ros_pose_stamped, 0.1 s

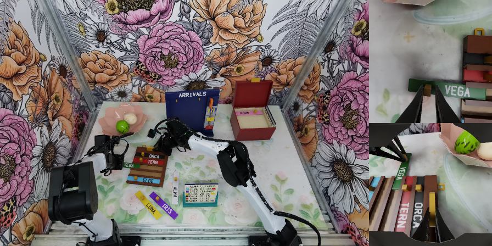R 419 183 33, 9 77 -63, 99 -12 0, 10. L 344 356 28, 46 -1 -89, -8 -100 -3, 19. Camera -140 58 887, 65 -2 -76, -1 -100 2
right_pose: {position: {x: 0.4189, y: 0.1828, z: 0.0335}, orientation: {x: -0.675, y: -0.601, z: -0.320, w: 0.286}}
right_gripper: {position: 0.0099}
left_pose: {position: {x: 0.3437, y: 0.3558, z: 0.0285}, orientation: {x: -0.971, y: 0.044, z: -0.235, w: 0.006}}
left_gripper: {position: 0.0193}

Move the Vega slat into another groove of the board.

right_pose: {position: {x: 0.4196, y: 0.1821, z: 0.0325}, orientation: {x: -0.679, y: -0.597, z: -0.318, w: 0.284}}
right_gripper: {position: 0.0000}
left_pose: {position: {x: 0.3359, y: 0.3002, z: 0.0266}, orientation: {x: -0.969, y: 0.041, z: -0.237, w: -0.049}}
left_gripper: {position: 0.0187}
